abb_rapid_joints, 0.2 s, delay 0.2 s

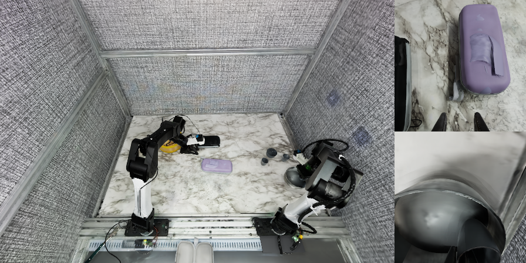R joints -39 96 62 -54 2 -48, 226 -491 51, 1 -5 -100, 17 -98 5, 9. L joints -17 119 92 -56 43 77, 363 70 98, -11 -68 -72, -99 13 3, 26. Camera -144 50 885, 64 2 -77, 0 -100 -2
T_ROB_R: MoveAbsJ [-38.8,95.7,62.1,-53.8,1.9,-48.2], vmax, fine, tool0;
T_ROB_R: g_MoveTo 8.6;
T_ROB_L: MoveAbsJ [-17.1,118.7,92.2,-55.9,43.1,76.7], vmax, fine, tool0;
T_ROB_L: g_MoveTo 26.1;

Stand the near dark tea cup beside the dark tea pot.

T_ROB_R: MoveAbsJ [-38.7,94.5,63.9,-56.7,1.9,-48.2], vmax, fine, tool0;
T_ROB_R: g_MoveTo 0.4;
T_ROB_L: g_MoveTo 26.3;
